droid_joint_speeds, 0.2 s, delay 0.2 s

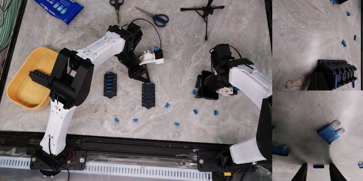R joints 8 95 50 -43 -16 104, 262 -222 14, 2 27 -96, -99 10 1, 36. L joints -31 138 104 -63 45 45, 307 -23 19, -43 -56 -71, -82 -9 57, 0. Camera -2 -5 845, 31 3 -95, 1 -100 -3

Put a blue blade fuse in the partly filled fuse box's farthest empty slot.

[0.00, 0.00, -0.01, 0.05, 0.00, 0.00, 0.95, 0.00, 0.00, 0.00, 0.00, 0.00, 0.00, 1.00]
